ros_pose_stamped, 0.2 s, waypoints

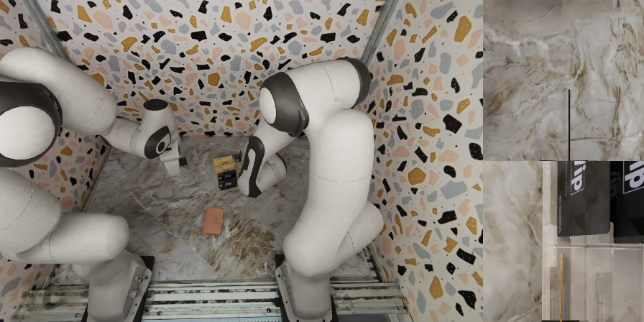R 381 -140 49, 15 5 -99, 95 26 16, 1. L 377 166 178, 7 2 -100, -96 -26 -7, 1. Camera -208 -72 868, 65 -3 -76, -2 -100 2
right_pose: {position: {x: 0.3806, y: -0.1396, z: 0.0490}, orientation: {x: 0.604, y: 0.793, z: 0.064, w: 0.046}}
right_gripper: {position: 0.0008}
left_pose: {position: {x: 0.3767, y: 0.1657, z: 0.1783}, orientation: {x: -0.793, y: 0.608, z: -0.022, w: 0.028}}
left_gripper: {position: 0.0009}

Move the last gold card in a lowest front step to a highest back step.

right_pose: {position: {x: 0.3779, y: -0.1405, z: 0.0598}, orientation: {x: 0.602, y: 0.795, z: 0.063, w: 0.045}}
right_gripper: {position: 0.0000}
left_gripper: {position: 0.0000}
